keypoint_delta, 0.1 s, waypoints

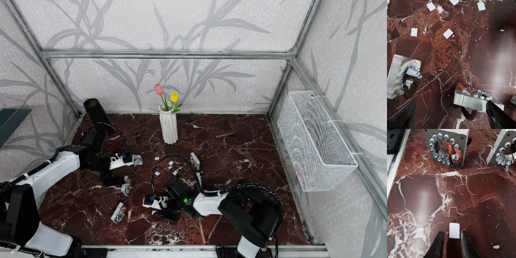R -145 833 265, -74 67 0, 0 1 100, 24. L -299 776 406, 47 87 15, 22 5 -97, 86. Camera 867, 1 76 64, 100 -1 0

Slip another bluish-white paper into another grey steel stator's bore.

R500509500499501501502500510 L499491487500488466529501480
